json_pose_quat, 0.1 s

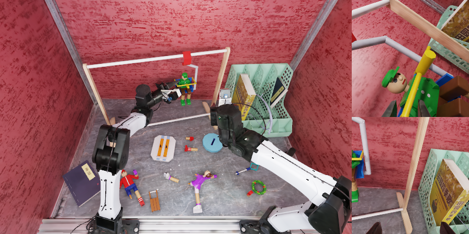R 390 -126 345, 97 -11 -23, -7 -98 17, 58. L 548 53 315, 55 -82 16, -35 -40 -85, 24. Camera -119 73 890, 63 -1 -77, 0 -100 2
{"right": {"position": [0.390, -0.126, 0.345], "rotation": [0.090, 0.784, 0.027, 0.614], "gripper": 0.058}, "left": {"position": [0.548, 0.053, 0.315], "rotation": [0.019, -0.350, 0.547, -0.760], "gripper": 0.024}}

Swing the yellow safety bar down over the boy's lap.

{"right": {"gripper": 0.057}, "left": {"position": [0.539, 0.056, 0.319], "rotation": [0.112, -0.287, 0.577, -0.756], "gripper": 0.017}}
